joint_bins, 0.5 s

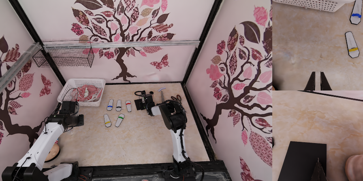R joints 19 124 66 20 2 2, 505 -131 15, 75 23 -62, 29 -96 0, 0. L joints -3 67 53 -50 -3 -7, 276 301 151, 45 3 -89, 8 -100 0, 12. Camera -128 -49 894, 66 -3 -75, -4 -100 0

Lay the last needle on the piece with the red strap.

143 89 121 108 151 146 0 128 128 128 128 128 128 33
